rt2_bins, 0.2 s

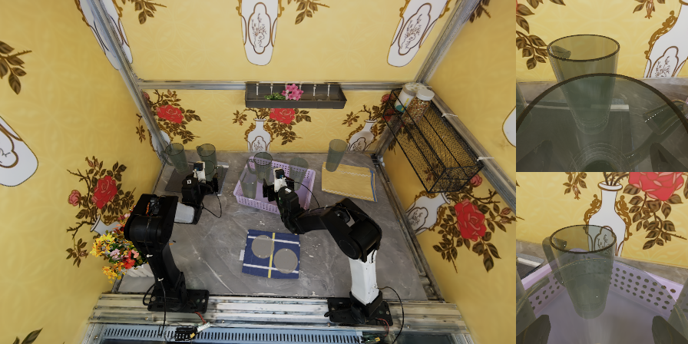R 456 -14 127, 94 28 -17, 29 -96 0, 84. L 480 287 115, 97 -5 -24, -5 -100 0, 80. Camera -120 16 883, 63 4 -78, 6 -100 -1

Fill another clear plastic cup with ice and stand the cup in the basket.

0 126 127 129 127 129 128 0 128 128 128 128 128 128 0
